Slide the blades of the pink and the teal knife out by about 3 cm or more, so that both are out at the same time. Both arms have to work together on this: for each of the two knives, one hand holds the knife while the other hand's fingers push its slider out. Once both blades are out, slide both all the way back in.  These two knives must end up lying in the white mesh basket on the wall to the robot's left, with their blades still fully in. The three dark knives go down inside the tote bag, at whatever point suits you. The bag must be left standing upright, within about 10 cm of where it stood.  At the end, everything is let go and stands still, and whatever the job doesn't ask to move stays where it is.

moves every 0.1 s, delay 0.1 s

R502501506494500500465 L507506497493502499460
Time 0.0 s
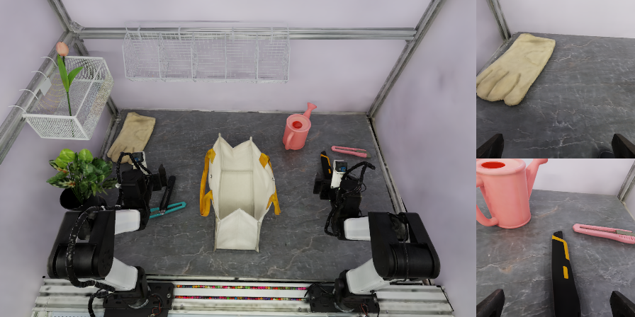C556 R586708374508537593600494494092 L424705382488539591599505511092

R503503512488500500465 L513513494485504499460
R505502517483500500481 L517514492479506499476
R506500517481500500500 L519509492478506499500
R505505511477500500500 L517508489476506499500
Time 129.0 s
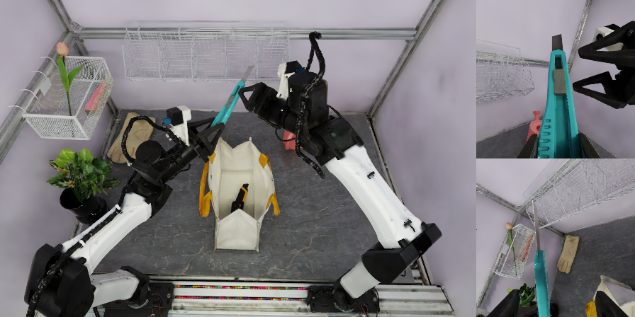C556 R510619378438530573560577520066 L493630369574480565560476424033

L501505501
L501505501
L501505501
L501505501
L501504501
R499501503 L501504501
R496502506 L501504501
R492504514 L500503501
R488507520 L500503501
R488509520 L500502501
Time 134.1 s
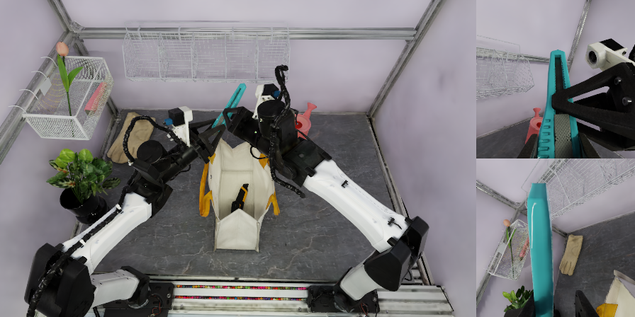C556 R497630375440526576559578520030 L493631369574482564560476424033

R495509496498497498500
R495509496498497498500
R494509496498497498500
R494509496498497498500
R495509496498497498500
R495509496498497498500
R494509495498497498500
R494509496498497498500
R495509496498497498500
R494506493498497498536
R494503491498497498536
R498496481498495499519
R502489472500494500500 L504504500
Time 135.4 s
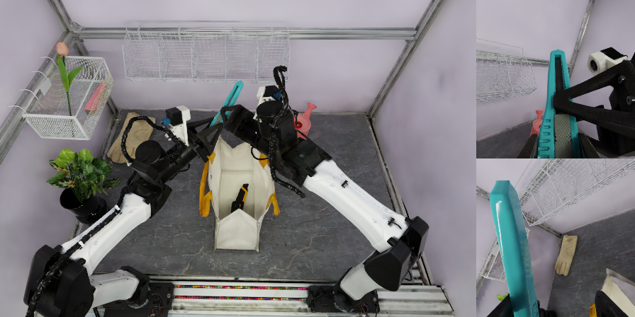C556 R499632375443528577561577516066 L492630369573481566562477425033

R510484463500494500500 L504504500
R514481458501493501500 L501505503
R517481458501493501500 L486505512499495508490
R530477474504500502500 L475505517501492515490
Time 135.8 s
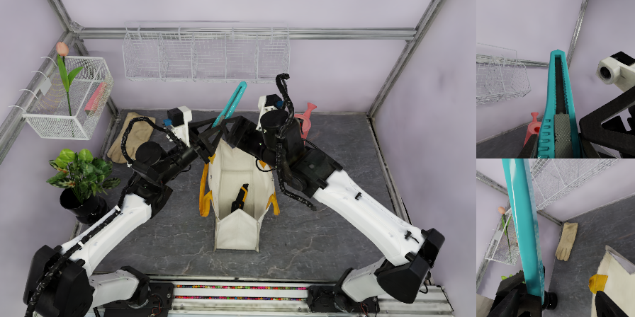C556 R499633362438534570562577518066 L493628368574479564560478423033

R540472486506505504500 L466507519501491523490
R543464490509507506500 L466514514499492527490
R544460490511508508500 L468520510497494530490
R544459491511509508500 L470525508495495531490
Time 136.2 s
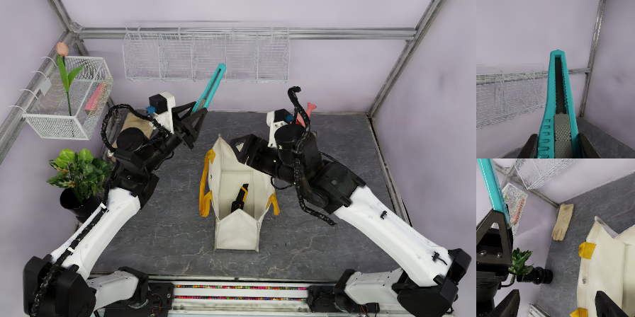C556 R506634350435540565563575517066 L480621375566482573574495433033

R539462496511509508500 L470529508494495531490
R533464501511509507500 L470530508493496530490
R524468509510509507500 L469530507492496530490
R518470515510509507500 L469528507492496529490
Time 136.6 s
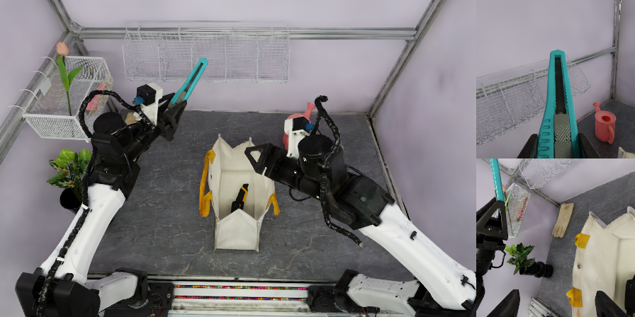C556 R514632342434539565563576518066 L467619379559494581580519443033

R514470518510510507500 L469528508492496529490
R514468518511510508500 L469532510490496528490
R514467518511510508500 L468535512489496528490
R514466519511509508500 L467535512488496527490
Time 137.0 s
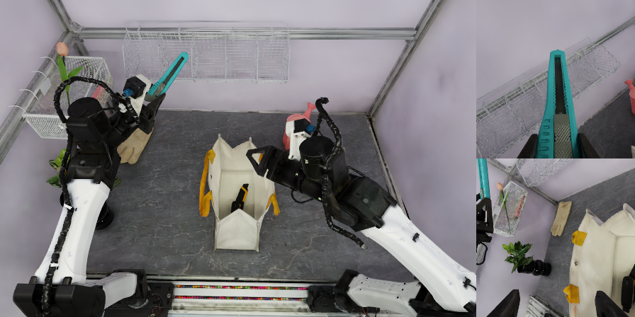C556 R514633342435540564563575518066 L454615382549503587578543455033

R512466516511508508500 L466533510489497526490
R509467514510507508500 L466530509489496526490
R504470508509505508500 L465529509489496526490
R501475506507503507500 L465528509489496525490
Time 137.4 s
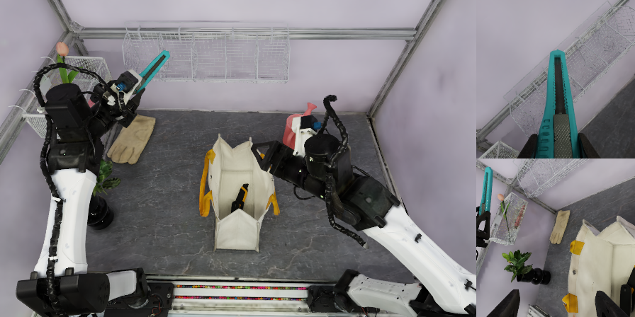C556 R517629345438536570563576517066 L441614386537512592568564464033

R500483503505501505500 L464528510489496525490
R499491502503500503500 L463528511489495525490
R499497500 L463528511489495524490
L463528511489495524490
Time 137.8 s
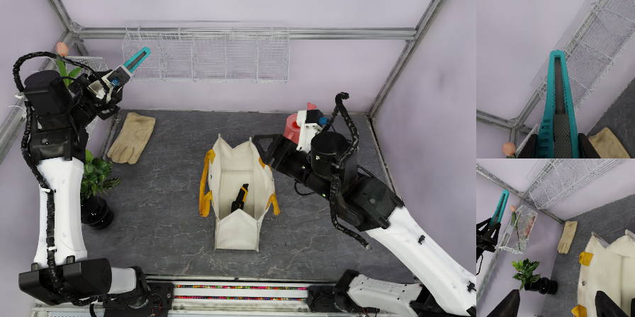C556 R518624346438528573560578521066 L427611390523518596551581472033

R499503499 L462528511488495523490
R499503499 L461527512488495523490
R499503499 L461527512488495522490
R499503499 L460528511487495522490
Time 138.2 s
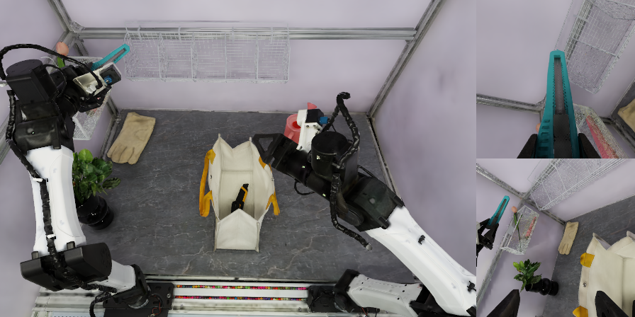C556 R517623346438528573559578521066 L414609393508521597531592478033

R499503499 L460529511487495522490
R499503499 L460529511486495521490
R499503499 L473531508486498514490
R500503500 L476531507486498512490
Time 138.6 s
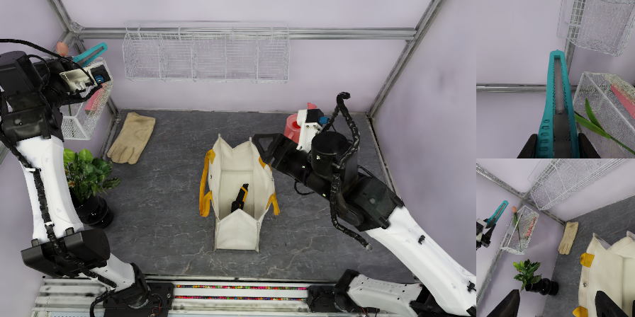C556 R517623346438528573559578521066 L400608396493522597509597479033

R500503500 L478531506486499510490
R500503500 L476530507487498510490
R499503499 L482532507488499506490
R499503499 L486534506487500504490
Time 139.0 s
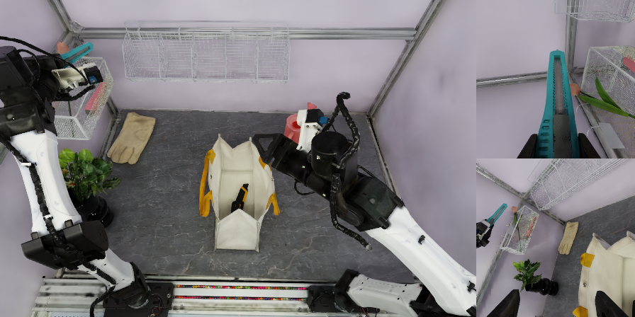C556 R517623346438528573559578521066 L392607397484523596495597476033

R499503499 L488532506487501503490
R500503500 L487531506488501502490
R500503500 L488532506488501501490
R500503500 L490534506488501500490
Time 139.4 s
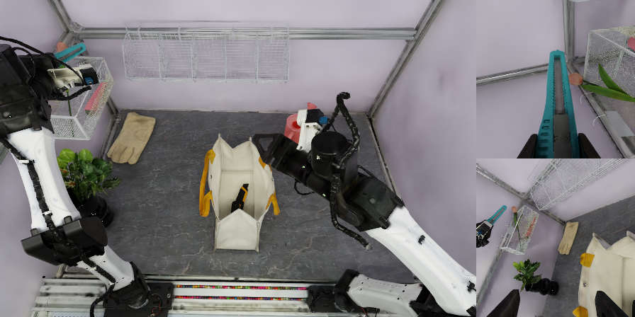C556 R517623346438528573559578521066 L388607398480523595488596474033

R499502499 L491533507488501500490
R499502500 L491533507489501499490
R500502500 L491532506489501499490
L494532506489501497490
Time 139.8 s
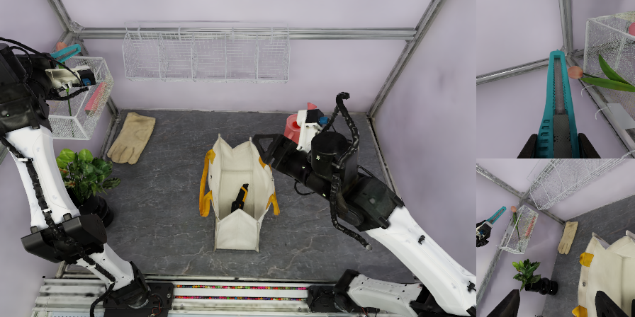C556 R518624346438528573560578521066 L385607398477523594483595473033

L496531506490502496490
L499532506490503495490
L500533506490503494490
L500533506490503494490
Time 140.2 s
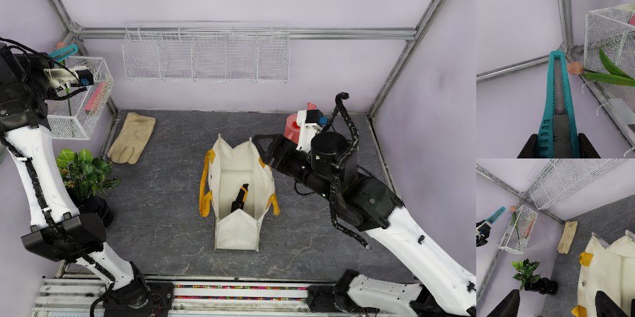C556 R517624346438528573560577521066 L384607398475523594481594472033

L500533506490503494490
L500531505491503494490
L501524504493503495490
L503515502495502497490
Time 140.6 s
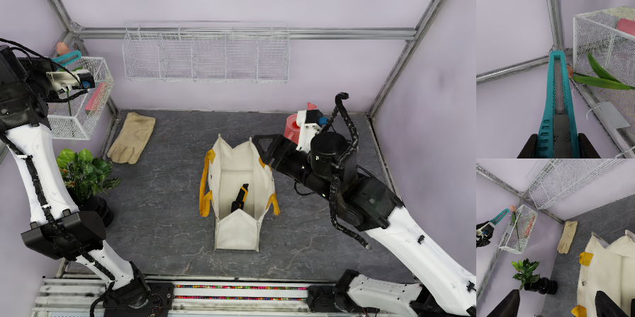C556 R517624346438529573560577521066 L383612399477529593483593467033

L503508501498501498490
L502503500
hold
L502496500
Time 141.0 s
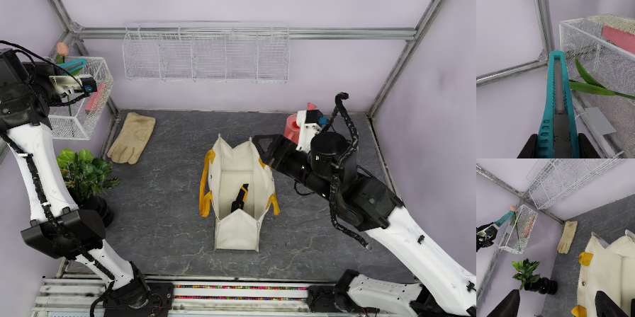C556 R517624346438529573560577521066 L383616400479534592485592463033

L502494499
L501494499
L501495499
L501495499
L501495499
L501495499
L501495499
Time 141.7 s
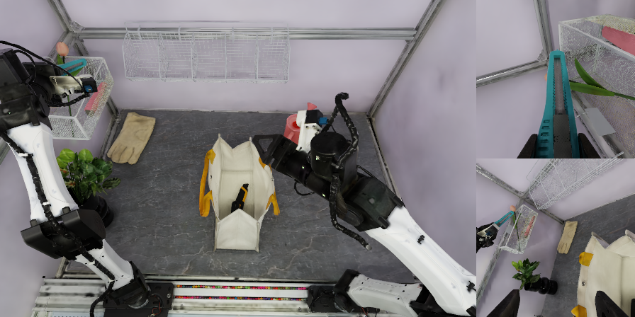C556 R517624346438529573560577521066 L383616400479533592485592463033

L501496499
L500497498
L500497498
L500497498
